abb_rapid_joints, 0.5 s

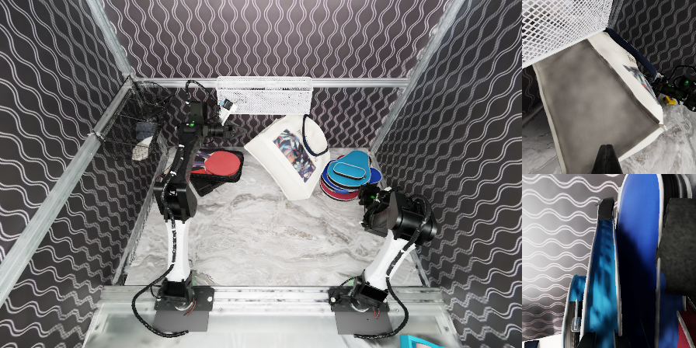R joints -22 115 36 68 -18 82, 456 -427 76, 98 -5 -19, -19 -7 -98, 11. L joints -5 135 142 -45 65 14, 543 110 307, 26 -92 -27, -87 -35 35, 0. Camera -123 38 883, 62 0 -79, 0 -100 0
T_ROB_R: MoveAbsJ [-21.5,115.4,36.3,68.4,-18.2,81.6], vmax, fine, tool0;
T_ROB_R: g_MoveTo 11.2;
T_ROB_L: MoveAbsJ [-4.9,134.6,141.9,-44.8,64.6,13.5], vmax, fine, tool0;
T_ROB_L: g_MoveTo 0.0;

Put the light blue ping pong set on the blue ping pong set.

T_ROB_R: MoveAbsJ [-21.1,109.1,37.8,53.9,-16.1,75.2], vmax, fine, tool0;
T_ROB_R: g_MoveTo 46.9;
T_ROB_L: MoveAbsJ [-5.0,134.6,141.9,-44.8,64.6,13.5], vmax, fine, tool0;
